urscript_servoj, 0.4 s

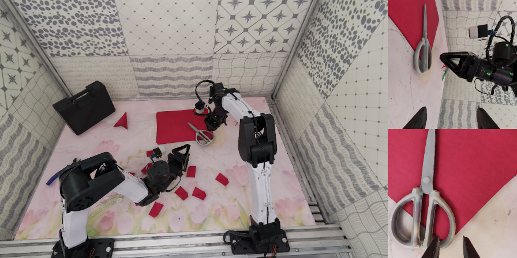R joints 12 131 114 -60 -9 -35, 481 -181 55, 16 20 -97, 73 -68 -2, 26. L joints -56 117 41 70 -22 -92, 323 -62 100, 82 -56 -11, 10 -5 99, 55. Camera -106 -68 794, 62 -3 -79, -5 -100 0
servoj([0.2089, 2.2898, 1.9834, -1.0483, -0.1592, -0.6062]) # right
rq_move(186) # right
servoj([-0.9794, 2.0463, 0.7181, 1.2227, -0.3839, -1.6006]) # left
rq_move(106) # left

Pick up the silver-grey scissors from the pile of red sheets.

servoj([0.2054, 2.3186, 1.9874, -1.0254, -0.1407, -0.6139]) # right
servoj([-0.9630, 2.0655, 0.7211, 1.2436, -0.3594, -1.5794]) # left
rq_move(104) # left
